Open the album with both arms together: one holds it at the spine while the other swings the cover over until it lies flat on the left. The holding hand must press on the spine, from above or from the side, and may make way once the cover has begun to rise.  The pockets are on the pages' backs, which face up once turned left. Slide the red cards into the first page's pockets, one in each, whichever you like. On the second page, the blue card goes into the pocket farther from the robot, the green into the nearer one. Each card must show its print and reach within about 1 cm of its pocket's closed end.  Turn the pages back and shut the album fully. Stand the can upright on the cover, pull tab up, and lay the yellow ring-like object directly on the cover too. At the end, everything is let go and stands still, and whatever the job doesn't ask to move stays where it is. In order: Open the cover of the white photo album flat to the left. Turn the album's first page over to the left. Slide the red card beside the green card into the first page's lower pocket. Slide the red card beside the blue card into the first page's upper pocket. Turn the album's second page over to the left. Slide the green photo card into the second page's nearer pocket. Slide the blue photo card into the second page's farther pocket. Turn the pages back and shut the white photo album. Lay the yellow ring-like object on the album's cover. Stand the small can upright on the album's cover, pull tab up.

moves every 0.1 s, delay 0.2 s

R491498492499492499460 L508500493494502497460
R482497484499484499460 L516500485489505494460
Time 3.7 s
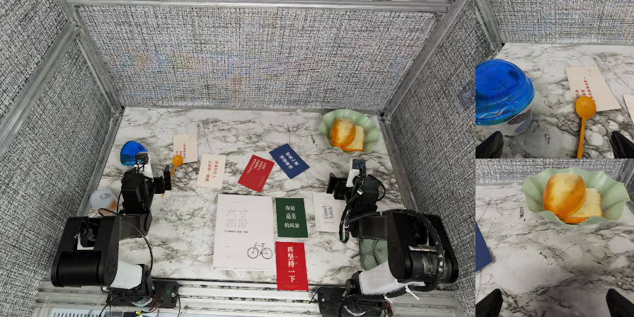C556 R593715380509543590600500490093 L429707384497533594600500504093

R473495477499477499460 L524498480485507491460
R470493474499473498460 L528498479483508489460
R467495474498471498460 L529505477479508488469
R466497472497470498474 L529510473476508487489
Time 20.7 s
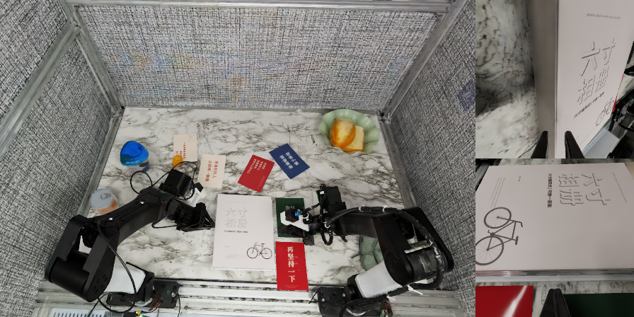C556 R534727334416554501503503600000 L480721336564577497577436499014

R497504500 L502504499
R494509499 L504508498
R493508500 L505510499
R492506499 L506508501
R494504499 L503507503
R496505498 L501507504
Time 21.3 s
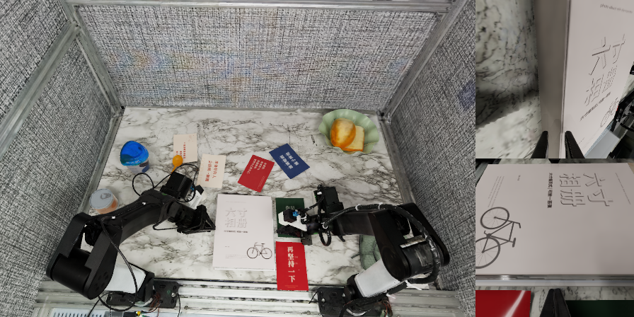C556 R532728335415553500502502600000 L481724335564577495577436500014

R498506498499503498500 L499508502
R499507497499503497500 L498508502
R498506497499502497500 L497508501
R497506498499502497500 L497508500
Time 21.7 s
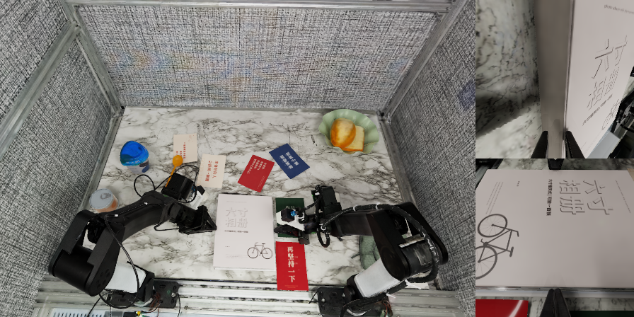C556 R531727335415552501502502600000 L481724336565576496576435499014

R495506498500502497500 L496508500501501503500
R493506498501502497500 L496508500501500504500
R494506498 L496508500501500504500
R495506498 L497508500501501504500
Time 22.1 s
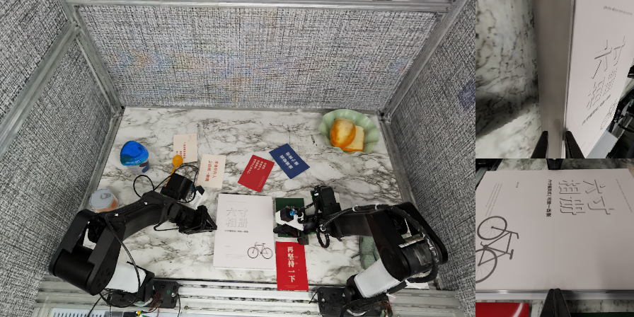C556 R530727335415552501503504600000 L481724336566575497575434500014

R495506498502500497500 L498508499500501503500
R495506497502500497500 L498508499501501503500
R495506497502500497500 L498508499501501503500
R496506497502500497500 L498508499501501504500
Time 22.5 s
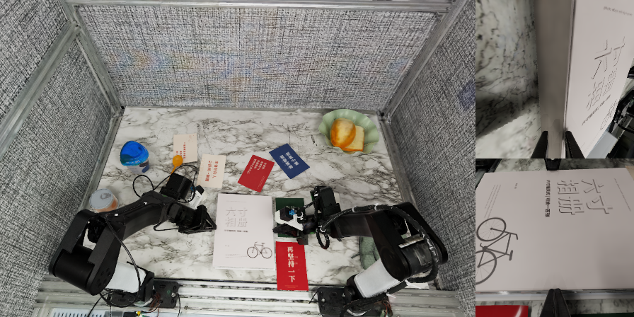C556 R530727335415552501504504600000 L481724336566575497575434500014

R496506497502499497500 L498508499501501504500
R496506497503499497500 L498508499501501504500
R496506497503499497500 L498508499501501503500
R496506497503499497500 L498508499500501503500
R496506497503499497500 L498508499500501503500
R496506497503499497500 L498508499501501504500
R496506497503499497500 L497508499501501504500
R501506498503499497500 L498508499501501504500
R505506499503500497500 L498508499500501503500
R506506499502500497500 L498508499500501503500
R506508498501500497500 L498508499501501503500
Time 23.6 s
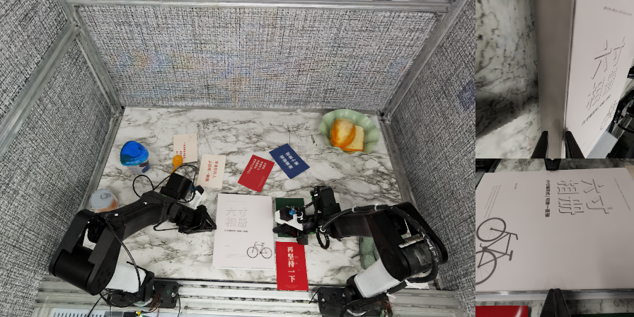C556 R530727335415552502504504600000 L481724336566575497575434500014

R505510498 L498508499501501504500
R503510498 L497508499501501504500
R502508499 L497508499500501504500
R499505500 L497508499500501504500
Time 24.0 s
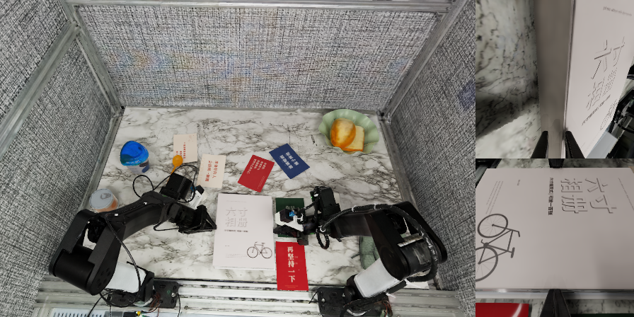C556 R530729334415553500502503600000 L481724336567575497575433499014

R498504501 L497507498500501504500
R496504501 L497507498500500504500
R494503501 L496507498500500504500
R495502501 L496507498500500504500
